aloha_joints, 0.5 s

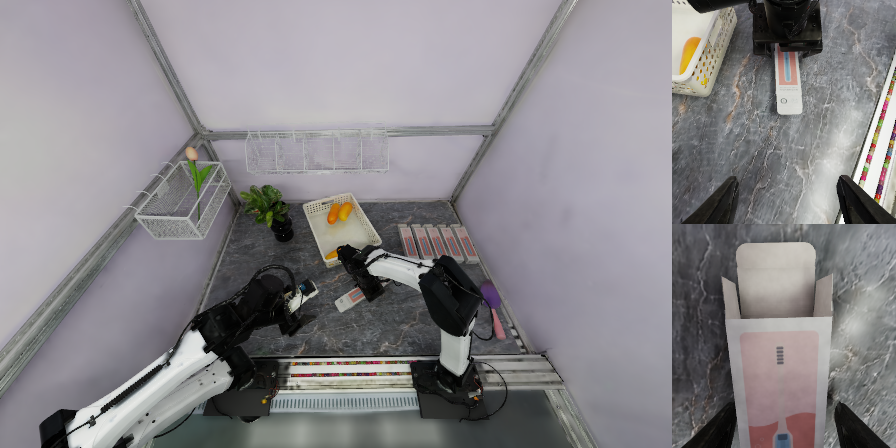R joints 44 114 76 -57 12 103, 269 -96 22, 8 -19 -98, -86 -51 3, 72. L joints -42 43 36 -40 12 13, 154 115 159, 34 -61 -72, -87 -50 0, 67. Camera -47 22 791, 64 1 -77, 1 -100 0
[-0.731, 0.751, 0.632, -0.693, 0.203, 0.228, 0.75, 0.762, 1.991, 1.332, -0.996, 0.202, 1.792, 0.80]

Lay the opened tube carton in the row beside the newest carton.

[-0.731, 0.751, 0.632, -0.693, 0.203, 0.228, 0.73, 0.759, 1.998, 1.338, -0.992, 0.197, 1.774, 0.43]
